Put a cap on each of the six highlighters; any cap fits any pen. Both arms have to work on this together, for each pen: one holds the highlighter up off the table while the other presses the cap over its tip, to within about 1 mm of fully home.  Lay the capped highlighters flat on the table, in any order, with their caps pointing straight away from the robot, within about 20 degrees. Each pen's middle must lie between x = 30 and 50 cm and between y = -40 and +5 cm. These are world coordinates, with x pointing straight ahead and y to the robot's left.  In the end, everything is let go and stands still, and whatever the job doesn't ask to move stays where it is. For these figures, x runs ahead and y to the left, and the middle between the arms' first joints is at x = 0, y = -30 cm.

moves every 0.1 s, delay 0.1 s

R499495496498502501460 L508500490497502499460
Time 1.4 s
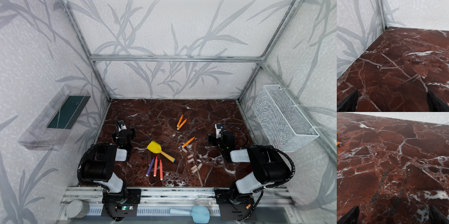C551 R582712370493552585599492513094 L424701373461533586592512537094

R498490493496504501460 L517500481494503498460
R495486487494506502466 L522499473492504497460
R490484483493508503486 L524497471492504496472
R488489480490509504493 L520503468489502497482
R489493478489511504500 L518508466487501497495
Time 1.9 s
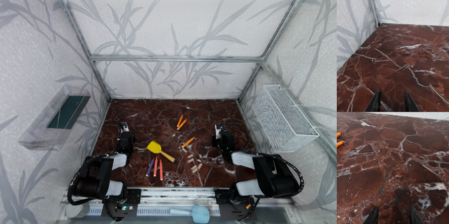C551 R579708365495557582599494510041 L432699366469539587595512529030

R490494478488513504500 L517511466486501498500
R490495476488514503500 L515512465486500498500
R490494476488514503500 L515511465486500498500
R491493475489515503500 L515510465486500498500
R492493474489515503500 L515507465487500498500
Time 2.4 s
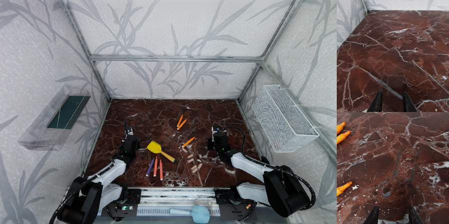C551 R572707356499568573600499502041 L442700355477551583597511520027

R492492473489515503500 L515503466488499498500
R491491472488516503500 L516499467489499498500
R491491471488516503500 L516497467489499498500
R491491470488517502500 L517498465488499498500
R492493468488517502500 L517498463487499498500
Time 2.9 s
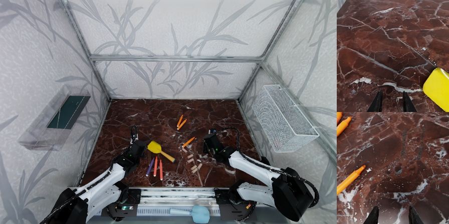C551 R564705345503578562599504490041 L453702343486564576599509511027

R493494468487516501500 L517498461487499498500
R494495469487516500500 L516497460488498499500
R499496476490514499500 L508497468490497500500
R498496476491513499500 L507497469490496500500
R497495475491513499500 L509497468490496500500
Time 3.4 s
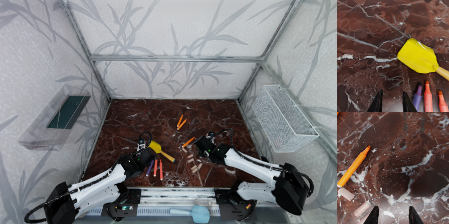C551 R557703335507587549597506477041 L465702329495575566600506501027

R495493477491512499500 L512497469490498500500
R493493477491512500500 L514497468490499499500
R494494475490512500500 L513498467489499499500
R493495473489510500500 L514498467489499499500
R496496478491509500500 L510498474490499500500
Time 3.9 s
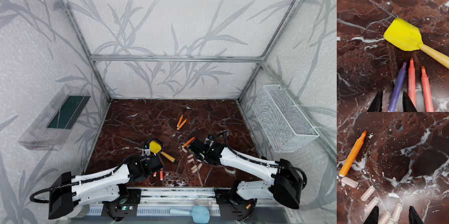C551 R552701327510591540594505466041 L473701317500582557600503496027

R497497479491508500500 L506498478491498500500
R497497480491508499500 L505499481492498500500
R496496481492507499500 L505498482493499501500
R496496484493506499500 L504498484494499501500
R499497485494505498500 L502498487495499501500
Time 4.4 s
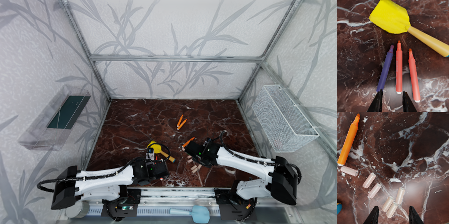C551 R549701321510594531591505458041 L479702310504587549600500494027

R500497487494504498500 L501498489496499501500
R501497490495503498500 L499498492497499502500
R501498491496503498500 L499499494497499502500
R500500491496503498500 L499501496497499502500
R500502491495503498500 L500503496497499502500
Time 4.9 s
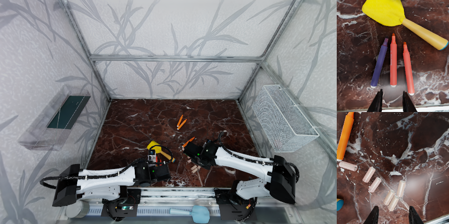C551 R547701319509596527589505454041 L481702307505589546600498493027

R501501493496502497500 L499502496498500502500
R502499494497502497500 L499501497
R502498495498501497500 L498499498
R502497496498501498500 L497499498
R503497496498500497500 L496499498
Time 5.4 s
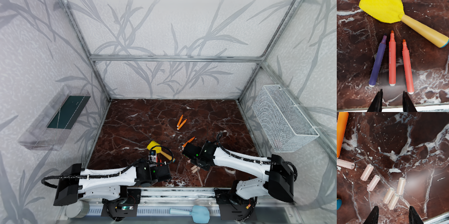C551 R546702318509596525588504452041 L482703306505589544600498493027

R503497497498500497500 L496499498
R503497497498500497500 L496499499
R503498497 L497499499
R502499498 L498499500
R502500499
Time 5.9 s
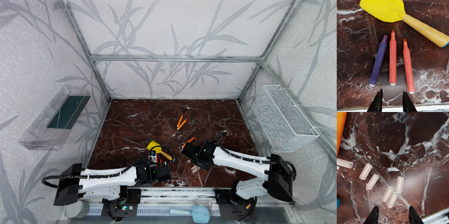C551 R547702317511597523588501452041 L482703306504590544600498493027

hold
hold
hold
hold
R502509501495504504500 L501510505
R505517501491508507500 L503518510
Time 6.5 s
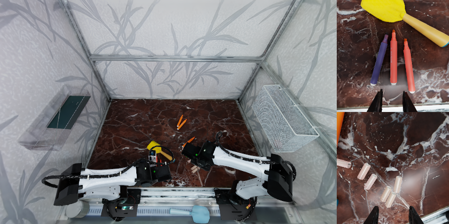C551 R547702316512597522588500452041 L481703306504590544600499493027

R505518501491508507500 L502519509
R506522498489507507500 L502520509
R504523496489505507500 L504517507500503500500
R505523497489505507500 L503517508
R504519497491503506500 L502514505
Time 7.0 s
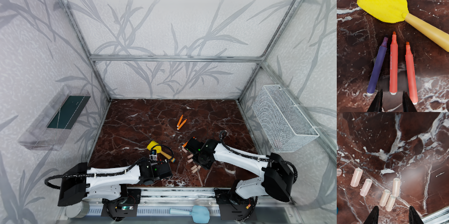C551 R549707318506599510581501441041 L482708309502590544600500495027

R502516497493501505500 L501513504
R501515496494501505500 L501512504
R502516496494501504500 L500513504
R503515496495501503500 L499512504
R503515497496500502500 L499511503
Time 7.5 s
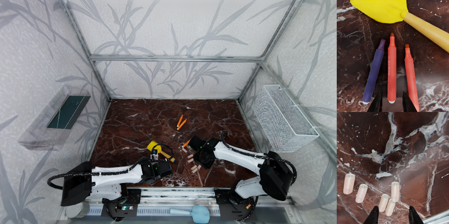C551 R550711318500600502578501437041 L483711310503590543600500494027

R503515497 L499512504
R503513497 L499511502
R503510497 L498509502
R504508497 L498507501
R504507497 L498506500
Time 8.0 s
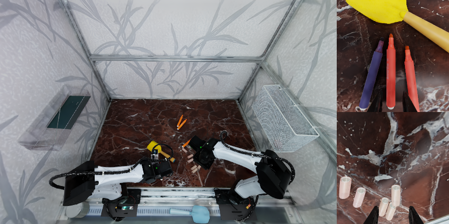C551 R549713318498600500577502437041 L483713311503590543600500493027

R505507496 L497506500
R505507496 L497506500
R504505497 L497505500
R502503499 L499502500
hold
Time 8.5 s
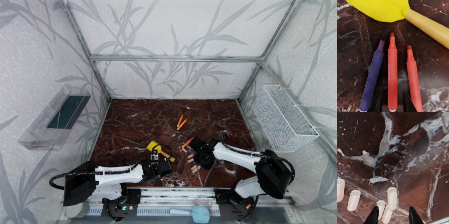C551 R550715317499600499578501437041 L482715311503590543600500492027

hold
hold
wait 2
R500504500 L501504502
R499508500 L501508505
R499511501 L501511506
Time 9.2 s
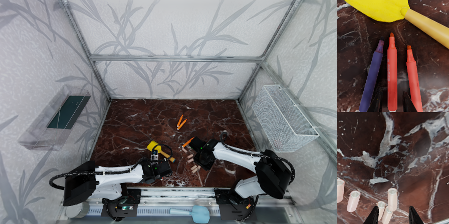C551 R550715317498600499578501438041 L483715312503590543600500492027

R498512501 L502512505
R498508502 L504507503
R498506502 L504506503
R498506502 L503506504
R498507501 L502508504
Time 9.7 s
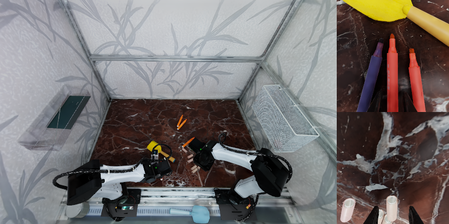C551 R550719317499600499578501438041 L483719313503590543600500493027

R499507500 L502508503
R499507501 L503506503
R499506501 L502506503
R499504501 L501506502
R499504501 L500506500
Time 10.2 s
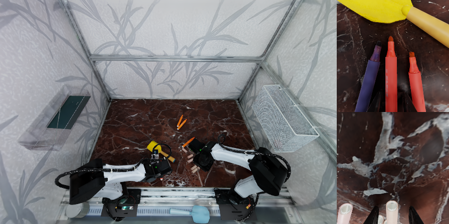C551 R550720317499600499578501438041 L483720314504590544600500492027

R499504501 L500506500
R499504501 L500506500
R499504500 L500506500
R499504501 L500506500
R499504501 L500506500
R499504501 L499506500
R499505501500500500476 L500506500499500500490
R499505501500500500476 L500506500499500500490
R499505500500500500488 L500506499499500500494
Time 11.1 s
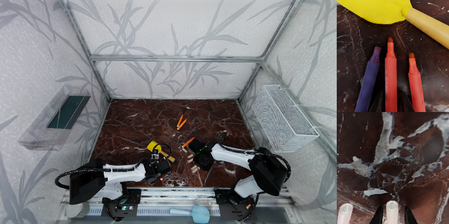C551 R550720317499600499578501438024 L483720315504590544600500492020

R499505500 L500507498
R498505501500500500482 L500507498499500500482
R499506501500500500482 L500507498499500500482
R499499500500500500487 L500501497498500500487
R499492500500500500487 L500495496498500500487
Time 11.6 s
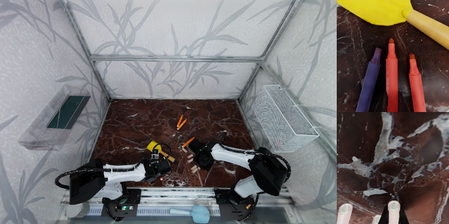C551 R550720317499600499578501438014 L483720315504589545600500492014

R499483500500500500487 L500485495498500500487
R498473501 L500476493
R497461502 L502464494
R496452503 L502458494
R495456507503499504490 L505462496498502495490
R495462512503497506490 L508468499496504492490
